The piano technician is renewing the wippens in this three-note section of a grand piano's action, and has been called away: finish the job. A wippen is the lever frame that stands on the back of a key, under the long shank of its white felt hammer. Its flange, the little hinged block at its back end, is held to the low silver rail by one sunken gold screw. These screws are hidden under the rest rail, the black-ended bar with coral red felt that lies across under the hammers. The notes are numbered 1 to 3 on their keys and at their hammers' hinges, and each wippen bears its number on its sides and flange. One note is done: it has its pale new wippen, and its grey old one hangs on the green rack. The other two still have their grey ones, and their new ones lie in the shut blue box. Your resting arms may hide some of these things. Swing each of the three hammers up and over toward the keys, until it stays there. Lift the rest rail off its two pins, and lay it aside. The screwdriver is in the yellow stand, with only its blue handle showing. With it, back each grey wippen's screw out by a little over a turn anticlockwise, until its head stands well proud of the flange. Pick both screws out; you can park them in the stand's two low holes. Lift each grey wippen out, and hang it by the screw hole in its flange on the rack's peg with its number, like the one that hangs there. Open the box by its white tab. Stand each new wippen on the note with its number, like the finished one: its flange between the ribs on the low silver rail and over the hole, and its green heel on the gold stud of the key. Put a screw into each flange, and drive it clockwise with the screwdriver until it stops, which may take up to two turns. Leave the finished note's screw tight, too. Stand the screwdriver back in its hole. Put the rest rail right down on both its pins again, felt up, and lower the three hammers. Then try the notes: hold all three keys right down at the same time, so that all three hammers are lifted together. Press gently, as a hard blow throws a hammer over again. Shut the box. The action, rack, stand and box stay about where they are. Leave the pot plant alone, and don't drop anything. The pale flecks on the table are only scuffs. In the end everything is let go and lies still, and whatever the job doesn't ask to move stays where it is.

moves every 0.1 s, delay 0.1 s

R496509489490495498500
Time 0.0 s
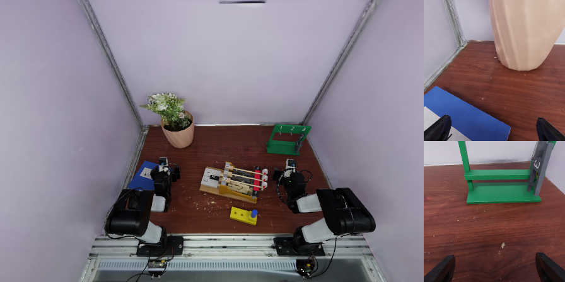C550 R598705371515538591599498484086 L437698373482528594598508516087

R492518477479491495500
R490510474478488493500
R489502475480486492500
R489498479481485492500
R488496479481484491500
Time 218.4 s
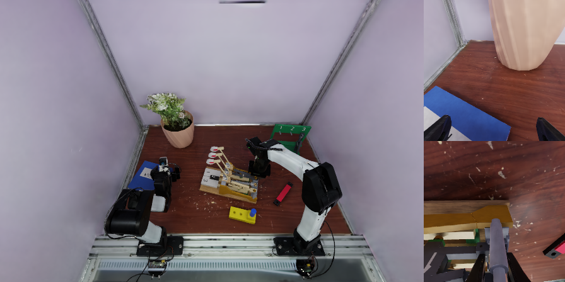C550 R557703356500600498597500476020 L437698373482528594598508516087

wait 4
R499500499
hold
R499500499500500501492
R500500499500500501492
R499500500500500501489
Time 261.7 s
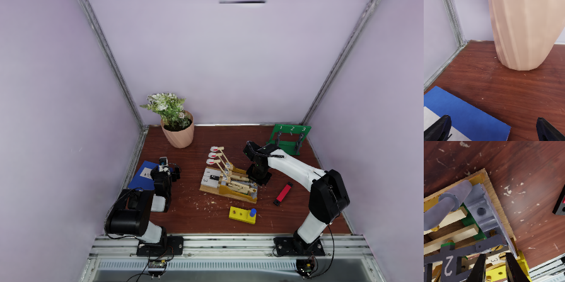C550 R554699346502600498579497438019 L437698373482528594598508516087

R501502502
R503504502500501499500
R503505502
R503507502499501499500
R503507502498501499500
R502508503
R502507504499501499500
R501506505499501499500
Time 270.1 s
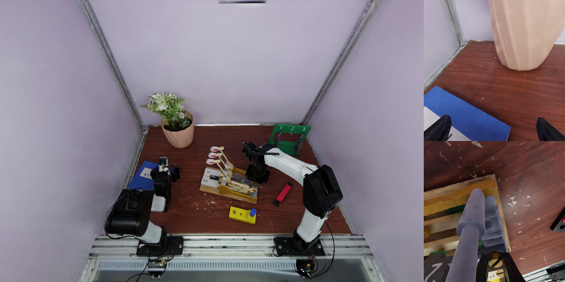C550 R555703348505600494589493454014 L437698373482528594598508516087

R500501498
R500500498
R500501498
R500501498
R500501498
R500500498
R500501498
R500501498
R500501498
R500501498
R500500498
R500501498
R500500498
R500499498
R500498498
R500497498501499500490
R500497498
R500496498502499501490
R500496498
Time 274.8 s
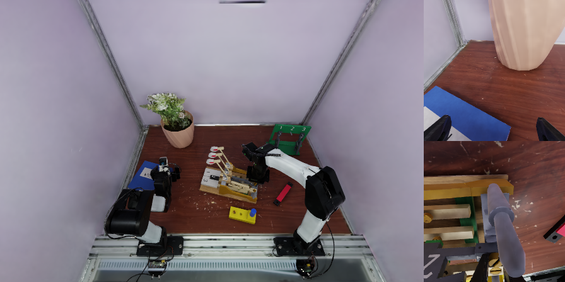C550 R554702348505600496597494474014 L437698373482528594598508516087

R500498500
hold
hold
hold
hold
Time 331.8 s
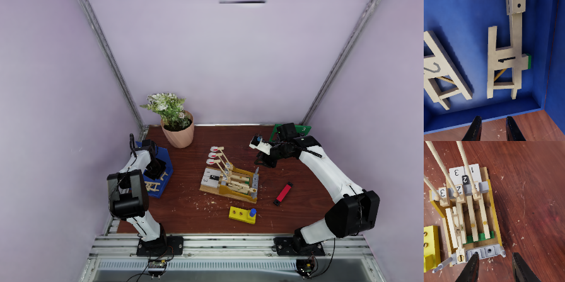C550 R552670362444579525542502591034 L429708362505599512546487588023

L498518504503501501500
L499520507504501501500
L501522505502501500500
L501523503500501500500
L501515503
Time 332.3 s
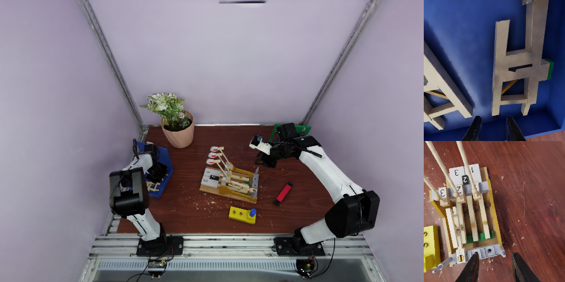C550 R552670362444579525542501591034 L429716361505599511546488588023

L500508503
L499501504
L499500504
L499500503
L499500503
L499500502
L500500502
L500500502
L500500502
L500500502
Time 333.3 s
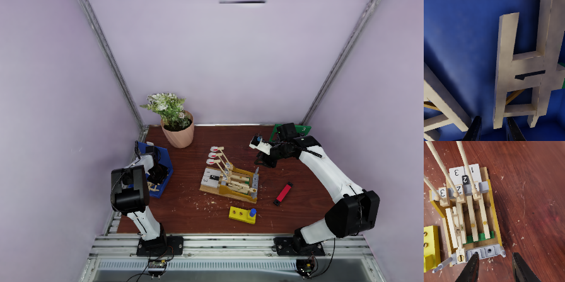C550 R552670362444579525542501591034 L429719361505599510547489588023

L500500502
L500500502
L500500502
L500500502501500500491
L500500502501500500491
L500500502501500500486
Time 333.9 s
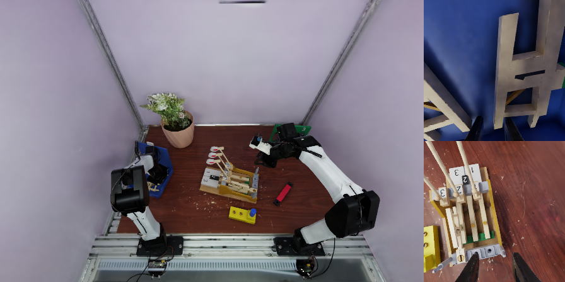C550 R552670362444579525542501591034 L429719361505599510547489587018

L501500502501500499489
L501499501500500499492
L501500501500499499493
L501500500500499499495
L502500497498499499495
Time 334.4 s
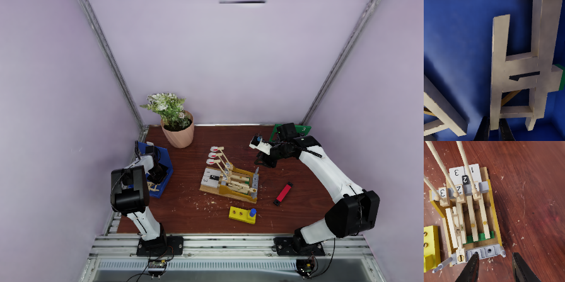C550 R552670362444579525542501591034 L429719363504599514547486587008

L503490488494500498493
L504479480491500498493
L502459491495500499493
L499442505502499500493
L498449509505499501493
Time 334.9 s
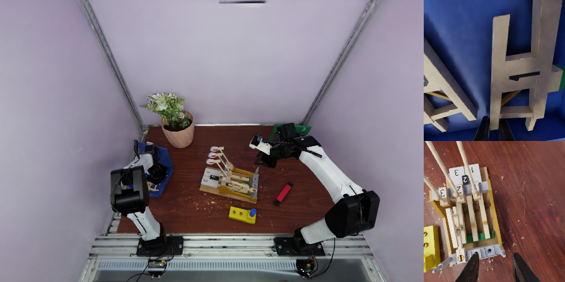C550 R552670362444579525542501591034 L429715360505600508547491588008

L500465503504499500493
L501485494
L502492493
L501492496
L500492498
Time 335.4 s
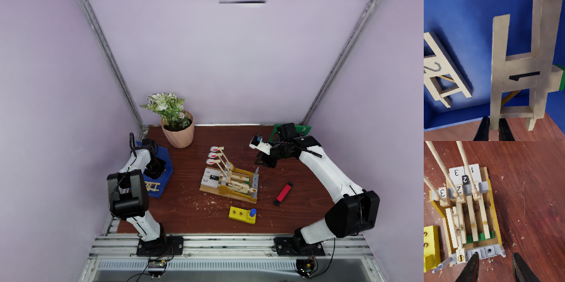C550 R552670362444579525542501591034 L429706363505599511547488587008

L500492499
L499492501
L499493502
L499495503
L500498502
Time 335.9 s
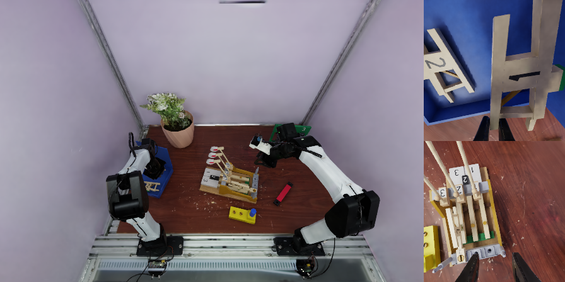C550 R552670362444579525542501591034 L429704362505599511547488587008

hold
hold
hold
R491491470483500511500 L510481477497511504493
R482482441466499521500 L520462454495522507493
R476474426457500527500 L529445443497534510493
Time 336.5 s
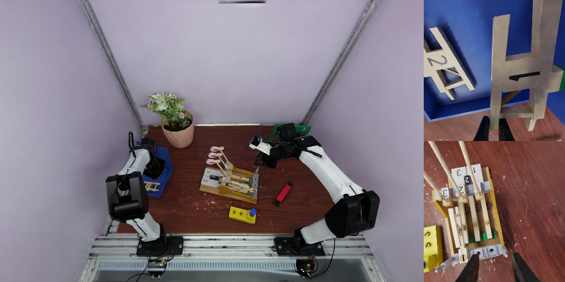C550 R551670360441579520542508591034 L431701360505599512550488586008

R474465425455502529500 L530441439499541513493
R478466434460505525500 L527448443498546515493
R481472441463507521500 L524453449498548518493
R487482458472505514500 L523454458500551520493
R492489474480503509500 L522455462502554521493
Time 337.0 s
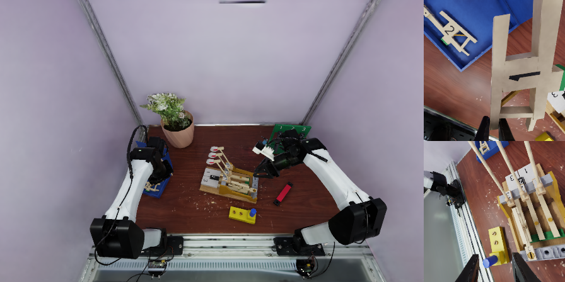C550 R545662338422563493537555575034 L446676342499598519587492548007

R494492486488501505500 L521459470504553522493
R495495490492500504500 L519463476505552523493
R496496491493500503500 L520468484506550523493
R496496492494499503500 L521471490508550524493
R496498493495499502500 L526475496510550523493
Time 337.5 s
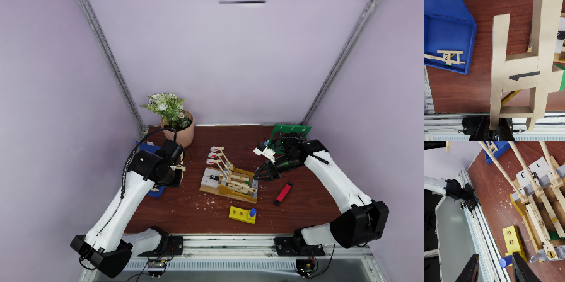C550 R544660335419558489536564568034 L459658330496595532598510481007

R497499495497499501500 L530477500512550523493
R499500498 L537481506513549523493
L542485511515549523493
L548490516516548523493
L554492519518547521493
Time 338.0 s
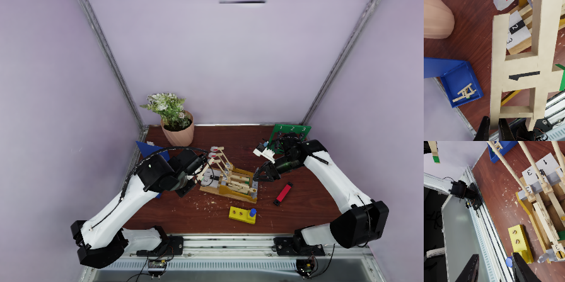C550 R543659333418556486535567566034 L474649327502589546561535429007

L565495522521548519493
L574498524523549519493
L579505525524548518493
L581513525524547519493
L579521524522542518493
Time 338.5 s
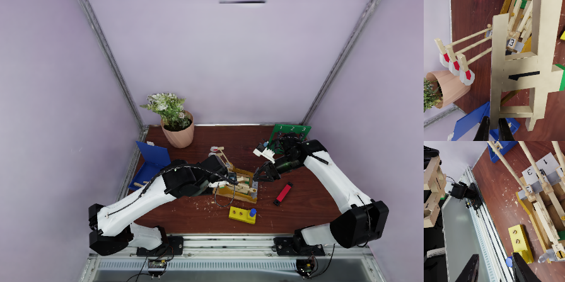C550 R543659333418556486535567566034 L498650331516580558501559419007

L578523523521539516493
L569531520518535518493
L560539516515532520493
L541529512512522515494
L526516509509513508494
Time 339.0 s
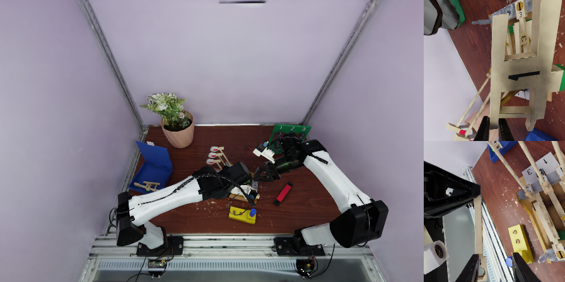C550 R543660333418556486535567565034 L521662336525575561453564440007

L514504507507507503494
L510501505505504500494
L508503504504502500494
L507504504503501500494
L505504503
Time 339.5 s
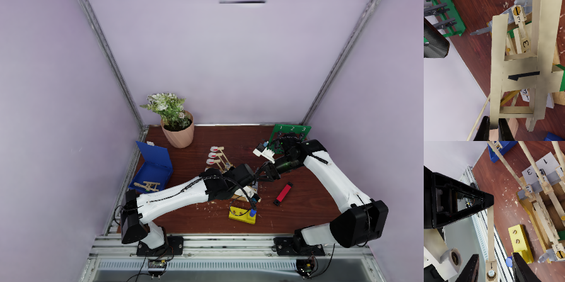C550 R543660333418556486535567565034 L524664337527573562445565447007

L504504502
L502504501
L501504500
L500503500
hold
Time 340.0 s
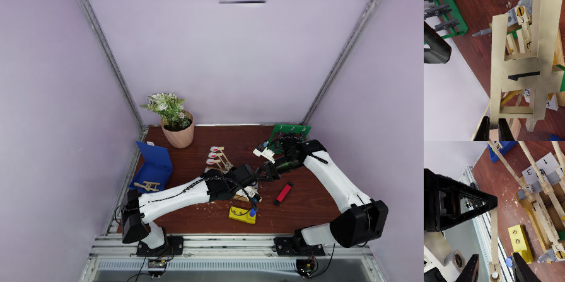C550 R543660333418556486535567566034 L526664338527572564445566449007

hold
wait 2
R494502502502500502500
R488504504503499504500
R485507504503499504500
R483509501500499504500
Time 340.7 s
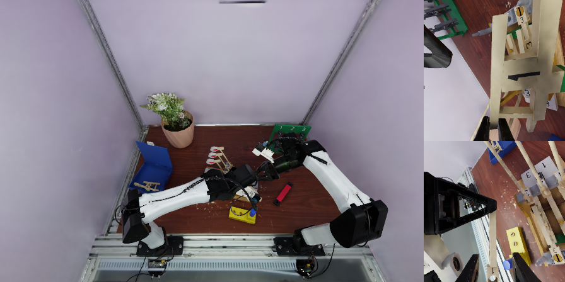C550 R542660334418556487533565568034 L526665338527572564445566449007

R482509499499500503500
R482508498499500503500
R482507497
R483506497
R484506493498502502500
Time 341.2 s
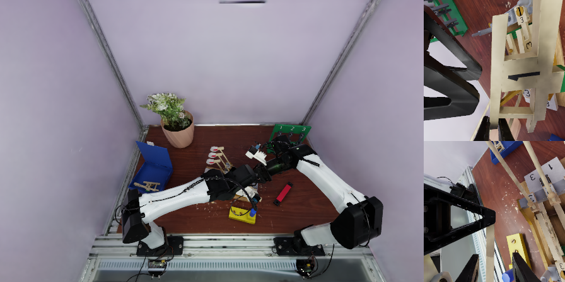C550 R535665334418555485531566569034 L526665338527572564445566449007

R485507490496502501500
R490503491497502500500
R495500496
R498498498
R500499498
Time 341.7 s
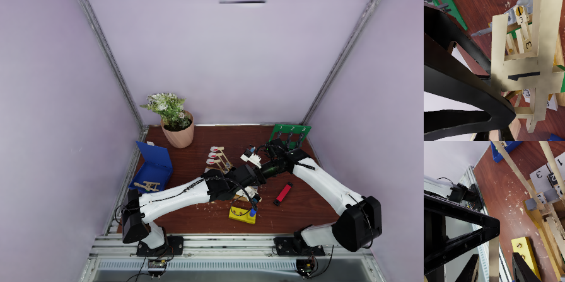C550 R531667332417554483531569566034 L526665338527572564445566449007

R500499497
R500499497
R500499497
R499499497
hold
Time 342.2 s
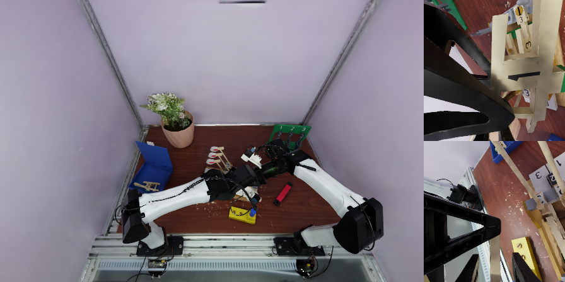C550 R531667332417554484532568566034 L525665338527572564445566449007

hold
hold
hold
R500500500500500500466
R500500500500500500466
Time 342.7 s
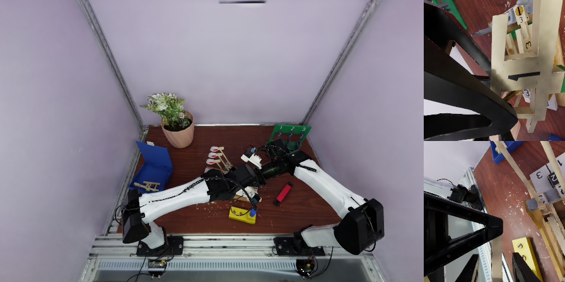C550 R531667332417554484532568566024 L525665338527572564445566448007

R500500500500500500487
R500499500500499501491
R500499500500499501491
R500499500499500501491
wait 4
L500500500500500500518
L500500500500500500518
L500500500500500500515
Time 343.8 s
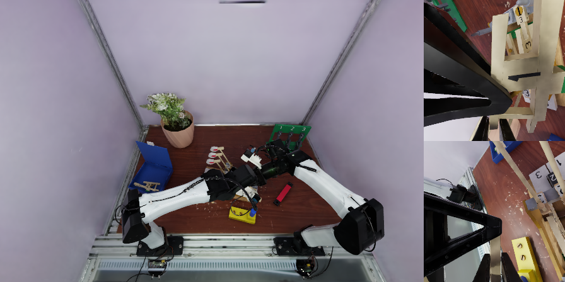C550 R531667332417554485532568565010 L525665338527572564445565448016

hold
hold
hold
L491493490500500503500
L481485481499500506500
L484472474500500503500
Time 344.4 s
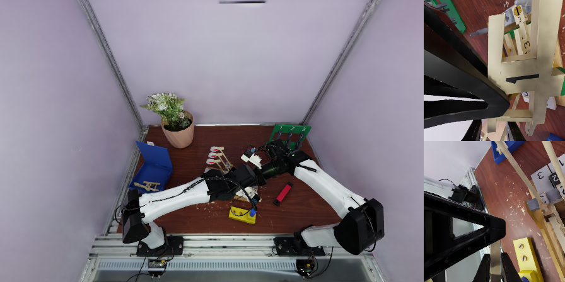C550 R531667331417553484531569565010 L525665337525573563444564448024

L489458473501500497500
R500502501 L490465481502499496500
R500502501 L489476491502498497500
L489487498502497499500
R500502501 L492490500
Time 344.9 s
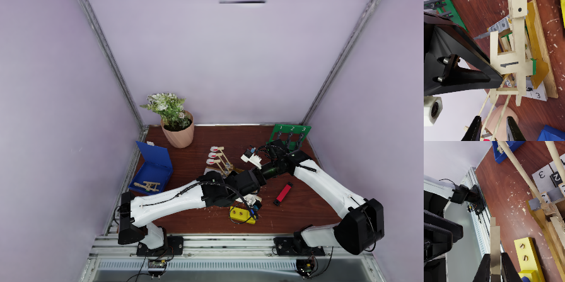C550 R531667331417553483531569565010 L524657329527574562443564448024

R501502501 L494489501
R501502501 L495489501502499498500
L496489500502500498500
L497490500
L499493500
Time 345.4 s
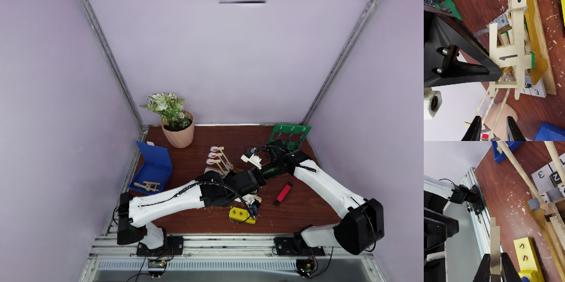C550 R531667331417553484531569565010 L522656329526573563444564448024

L500498500
hold
L501502499
L501502499
L501502500
L500502500
hold
L500502500
L500502500
hold
R507501521516499492492 L475517505495495507500
R514502542531499484492 L449532510490491513500
R515506560544497480492 L433540514486488515500
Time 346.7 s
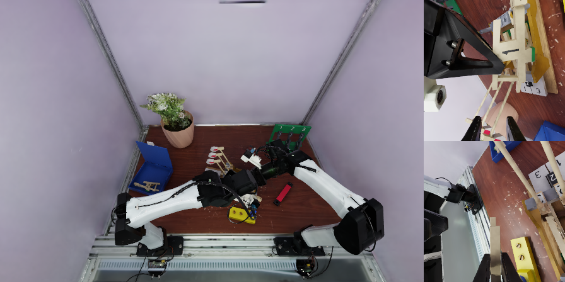C550 R532668333419557487533564569010 L519656329524574563443563447024

R515511568550495480492 L429539515484487513500
R513527564548493480492 L435536512483488510500
R511536563546492480492 L438538511482490508500
R509545551538492482492 L438540511481490506500
R507549540530492484492 L439540511480491505500
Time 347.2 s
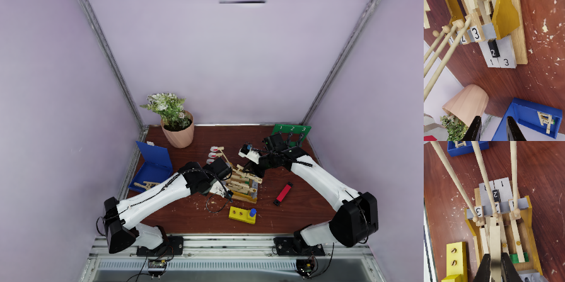C550 R536676353434573516536513592010 L491670338499586551449544426024

R501542528520492488492 L440538511481491502500
R494534519512493492492 L443538512481492500500
R491520513506494495492 L443538513482493497500
R491511507503495498492 L445537514482493495500
R493505505502497499492 L445540515482494493500
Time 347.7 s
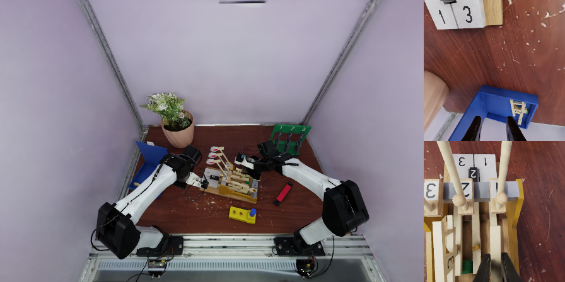C550 R537693360442579522529494596010 L463684346487594530466524409024

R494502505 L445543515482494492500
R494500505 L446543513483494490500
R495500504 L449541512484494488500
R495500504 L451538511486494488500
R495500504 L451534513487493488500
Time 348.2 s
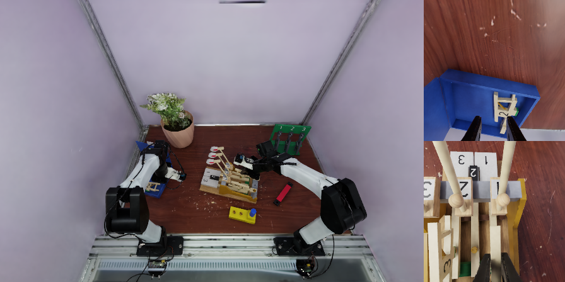C550 R537694360442579522528493596010 L436700352490599507485506401024

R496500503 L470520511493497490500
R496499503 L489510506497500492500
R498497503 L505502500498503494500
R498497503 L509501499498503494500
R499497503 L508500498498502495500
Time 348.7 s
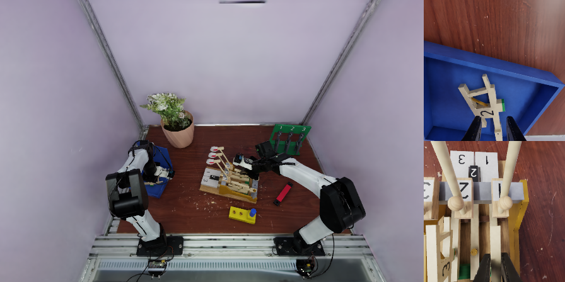C550 R536695360442579522527493596010 L423706356495600500491499400024

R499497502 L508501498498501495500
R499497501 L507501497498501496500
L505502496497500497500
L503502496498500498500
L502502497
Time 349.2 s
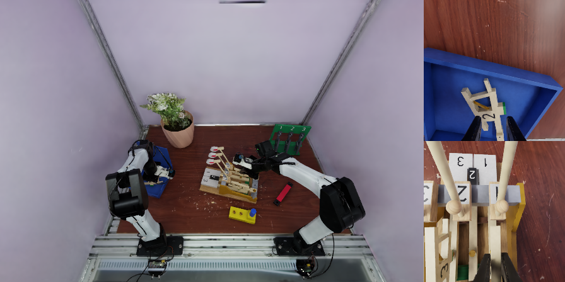C550 R536694361442578523527492596010 L425706356499600500490500401024

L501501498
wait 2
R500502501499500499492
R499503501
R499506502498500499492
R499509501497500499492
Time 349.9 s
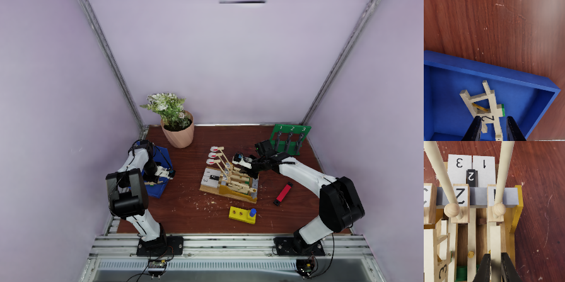C550 R535694362442578523527492596010 L426706355500600499490499401024

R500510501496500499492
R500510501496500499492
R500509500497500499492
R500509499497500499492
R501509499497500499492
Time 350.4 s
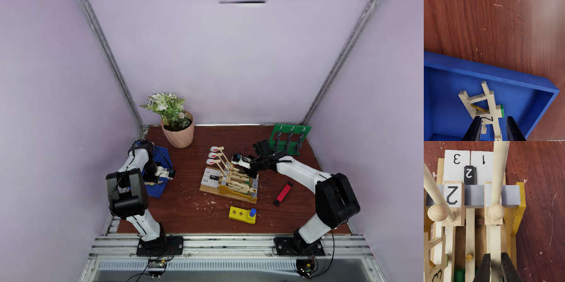C550 R535696363443580521526494596010 L426707355500600499490499401024

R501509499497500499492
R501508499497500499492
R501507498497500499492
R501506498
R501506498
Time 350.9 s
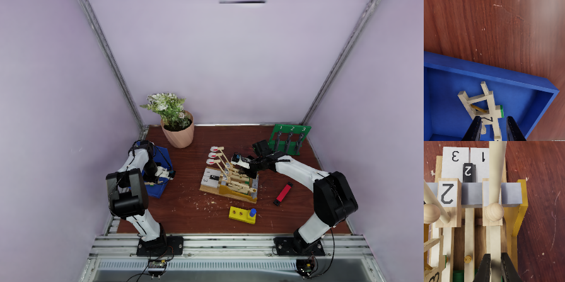C550 R534698363444580520526495596010 L426707355500600498490498401024

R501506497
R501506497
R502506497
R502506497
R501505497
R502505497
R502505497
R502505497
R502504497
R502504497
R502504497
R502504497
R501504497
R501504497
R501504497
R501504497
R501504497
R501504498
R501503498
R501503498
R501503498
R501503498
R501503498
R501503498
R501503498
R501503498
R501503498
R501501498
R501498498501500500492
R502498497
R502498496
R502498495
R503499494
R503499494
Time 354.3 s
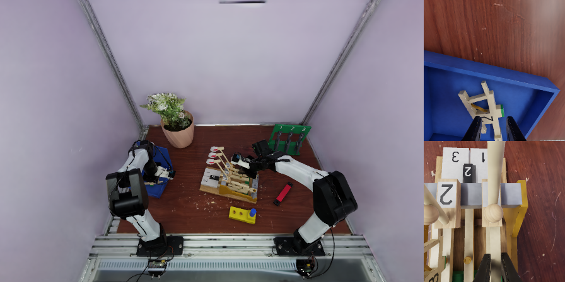C550 R534698363443580519526495596009 L426707355499600499490499401024

R502500494499500499492
R502500495
R503500495
R503500495
R502500495
R503500495
R502500495
R502500495
R502500495
R502500495
R502500496
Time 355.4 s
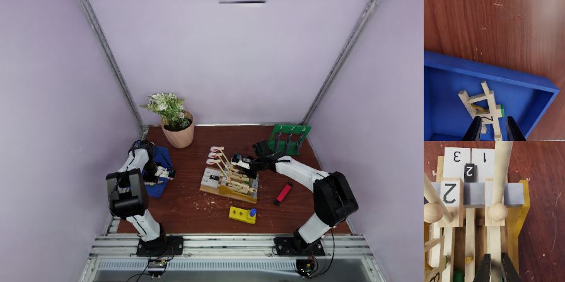C550 R534698362443580519525495597009 L426707355499600499490499401024

R502500498
R502500499
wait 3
R500502499
R500503500
R499504501499500500492
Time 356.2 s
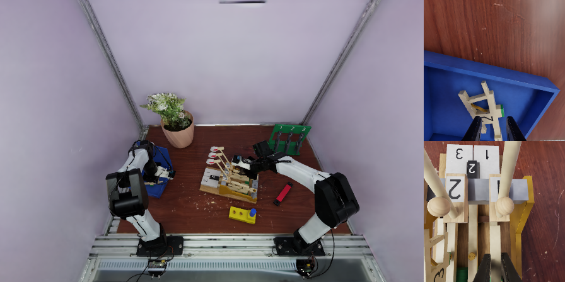C550 R535698361444581519526496597009 L426707355499600499490499401024

R499505502
R499506502
R499507502
R499507502
R499507502
R499507502
R499507502
R499507502
R499507502
R499507502
R499507502
R499507502
R499507502
R499507502
R499507502
R499507502
R499503501
R499500501500500501492
R499498501
R499497501501500501492
R498498501
R498498501
R498500501
R498501501500500500492
R498501501
R498501501
R498501501
R498501501
R498501501
R498501501
R498501501
R498501501
R498501501
R498501501
R498501501
R498501501
R498501501
R498501502500500500514
R498501502500500500514
R498501502500500500512
R495489511506500504500
R493478518511500506500
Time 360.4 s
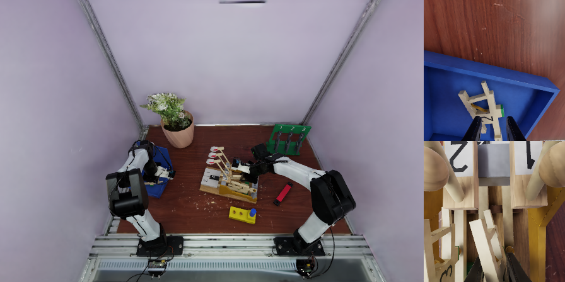C550 R537704356449585510526504597022 L426707355499600499490499401024

R492478518511500506500
R501472511508500505500
R511468503504500504500
R515462502505500504500
R516461503505499503500
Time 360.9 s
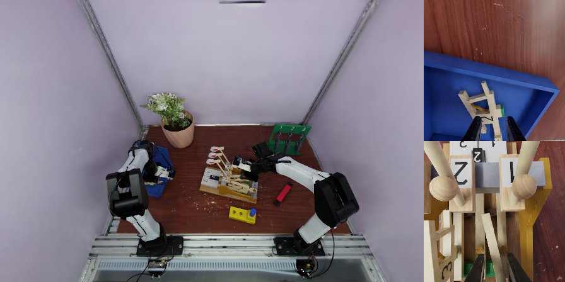C550 R537699358447583515527500596022 L426707355499600499490499401024

R509473501504497503500
R503484499502496502500
R500493497501497501500
R500495497500497501500
R499494499501497502500
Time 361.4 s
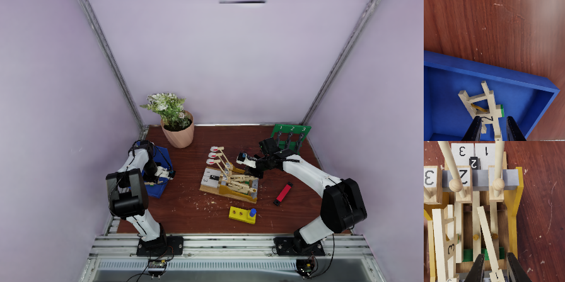C550 R541692359446582518528497596022 L426707355499600499490499401024

R499494500501497502500
R499494501502498502500
R499495501
R499496501
R499497501
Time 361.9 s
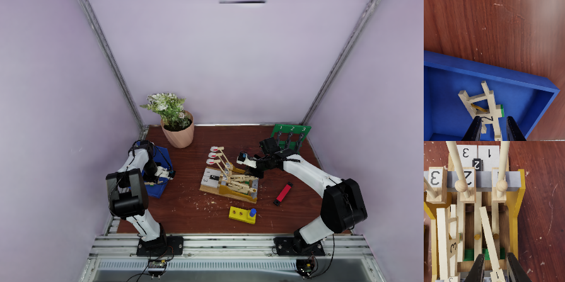C550 R541691359444581517525497597022 L426707355499600499490499401024

hold
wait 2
R504503496498497495500
R508508491495493490500
R510510490494490487500
R511517490493489484500
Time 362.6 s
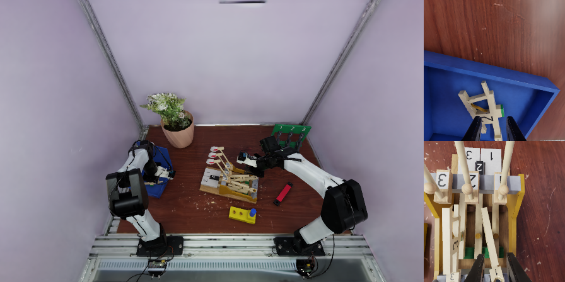C550 R541688359445582516522496598022 L426707355499600499490499401024

R512523489492489483500
R514524489492488482500
R511521491494487483500
R508519494496487484500
R504521495497490489500
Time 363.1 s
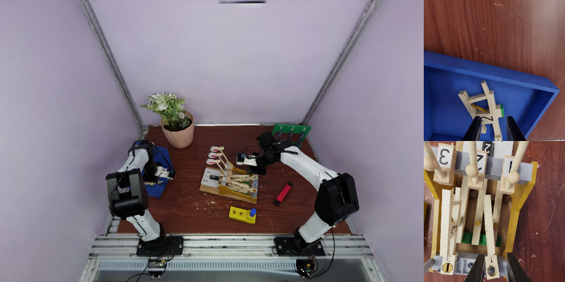C550 R544690359455589508508496600022 L426707355499600499490499401024

R501523497497493492500
R501524495496496494500
R501525494495498494500
R501522494495499495500
R502521494496499495500
